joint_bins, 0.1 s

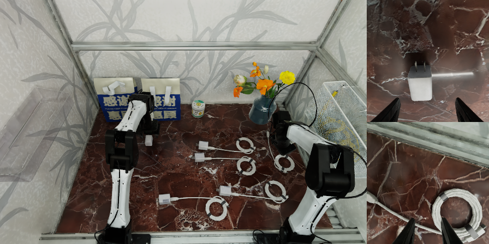R joints -4 108 76 -44 23 63, 390 -401 62, 18 -41 -89, -94 -34 -4, 35. L joints -6 138 127 -80 2 -6, 463 250 62, -2 -4 -100, -1 -100 4, 71. Camera -111 84 875, 63 -1 -77, 0 -100 1

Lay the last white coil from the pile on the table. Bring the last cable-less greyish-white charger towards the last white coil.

128 128 128 129 128 128 97 128 129 129 128 128 128 193
